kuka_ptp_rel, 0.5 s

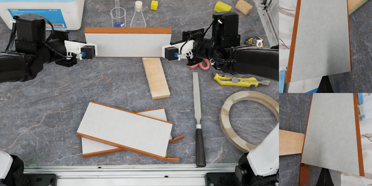R joints 10 96 49 12 -34 -86, 411 -133 120, 57 66 -48, 60 6 79, 0. L joints -9 93 45 17 27 81, 410 153 122, 66 -58 -48, -60 -1 -80, 0. Camera -119 -8 727, 50 -2 -87, -1 -100 2

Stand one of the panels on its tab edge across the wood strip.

R: PTP_REL {A1 0.39, A2 5.03, A3 -4.86, A4 11.51, A5 2.48, A6 -1.47}
R: GRIP(0.5)
L: PTP_REL {A1 1.39, A2 10.21, A3 -4.68, A4 16.03, A5 -1.67, A6 -0.09}
L: GRIP(0.3)
